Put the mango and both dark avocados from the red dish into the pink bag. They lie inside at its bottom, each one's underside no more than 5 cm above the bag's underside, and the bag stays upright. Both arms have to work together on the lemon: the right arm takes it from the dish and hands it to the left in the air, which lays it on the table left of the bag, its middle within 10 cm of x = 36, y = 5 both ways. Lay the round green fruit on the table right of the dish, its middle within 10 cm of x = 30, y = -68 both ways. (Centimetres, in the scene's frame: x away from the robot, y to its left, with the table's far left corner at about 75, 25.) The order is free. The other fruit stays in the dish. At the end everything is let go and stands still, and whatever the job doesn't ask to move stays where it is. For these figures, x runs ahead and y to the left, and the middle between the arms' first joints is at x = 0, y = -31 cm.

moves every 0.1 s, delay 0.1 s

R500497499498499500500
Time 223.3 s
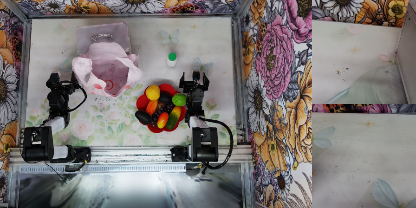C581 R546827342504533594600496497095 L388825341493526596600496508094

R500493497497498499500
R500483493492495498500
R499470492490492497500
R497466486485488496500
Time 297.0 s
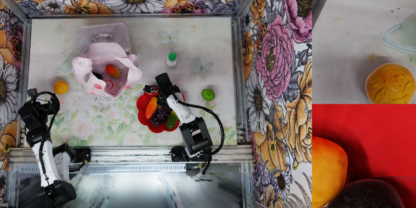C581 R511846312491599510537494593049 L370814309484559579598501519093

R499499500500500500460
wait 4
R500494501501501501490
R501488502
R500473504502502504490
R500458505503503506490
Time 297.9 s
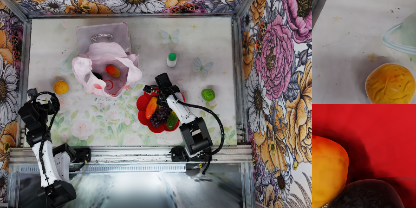C581 R511845312491599509537495593049 L370814309484559579598501519093

R495442504504505508490
R490432502505506510490
R480431495505506510490
R474435488504507510490
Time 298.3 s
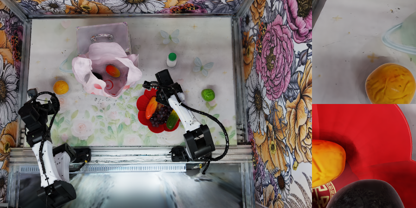C581 R509830314485598514541493591049 L370814309484559579598501519093

R466439481502506510490
R463440479502507510490
R462438480503508510490
R463437481503509510490
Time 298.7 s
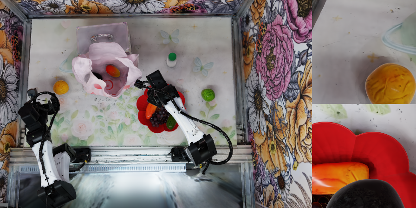C581 R497812310478596517544494590049 L370814309484559579598501519093

R464437483504510510490
R466439485504511510490
R465448494504511509490
R463457504503511508490
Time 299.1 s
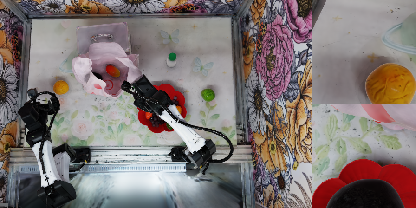C581 R482792304467592523549496587049 L370814309484559579598501519093

R464472517502511506490
R466482526502510505490
R471487528503509505490
R474493532504508505490
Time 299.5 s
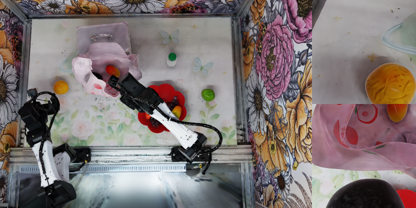C581 R468783308463589526556499583049 L370814309484559579598501519093

R474497535505507506490
R475499535506506507490
R478506540507505507490
R480510543507505508490
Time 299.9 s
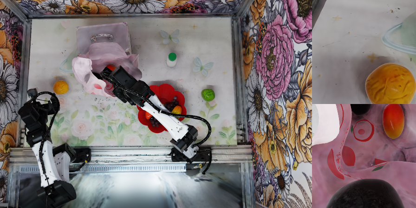C581 R461787315462588527559500581049 L370814309484559579598501519093

R481512545507505508490
R487521545505504505490
R490528542503502503490
R493530537502500501490
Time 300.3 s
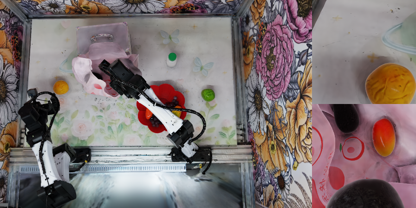C581 R458793324461587530562500578049 L370814309484559579598501519093

R497532534500498499490
R500533531499496497490
R503535529498496495490
R501520523501496497490
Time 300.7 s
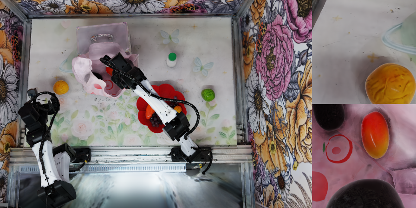C581 R458808333467591525562502578049 L370814309484559579598501519093

R503519520501496497490
R504520520500495497490
R505528524499495496490
R505523521499496496490
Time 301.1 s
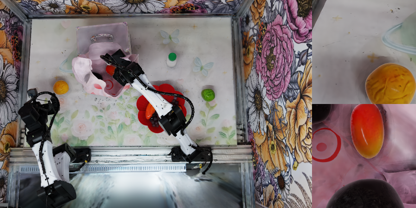C581 R459816337471593521560501580049 L370814309484559579598501519093

R505528518499497496490
R501529516500496497490
R500532518500497498490
R498524517501497499490
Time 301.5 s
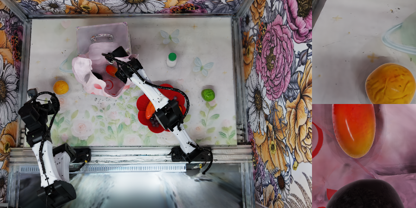C581 R461826340476596516559502581049 L370814309484559579598501519093

R497523517503498501490
R495517517505498502490
R494516517505499503490
R496519515504499502490
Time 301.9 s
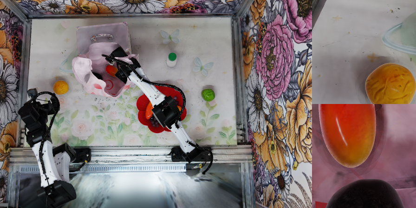C581 R460834341477596514558502582049 L370814309484559579598501519093

R498519513503499501490
R499519510
R499516510
R499514510503499501490
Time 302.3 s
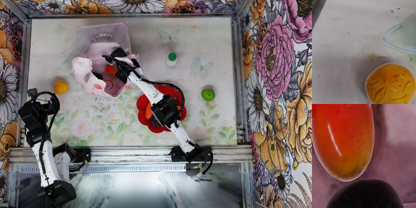C581 R459839343477596515558502582049 L370814309484559579598501519093

R499514510503499501490
R499515510
R500512509
R500511508
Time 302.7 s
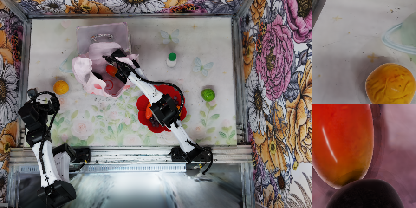C581 R459842343476596515558501582049 L370814309484559579598501519093

R501510508
R501509507
R501507507
R501506507
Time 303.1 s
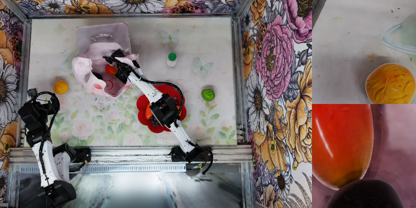C581 R459843343476596515558501582049 L370814309484559579598501519093

R501506508
R501506507502499501515
R502505506501499500515
R502504505501500500514
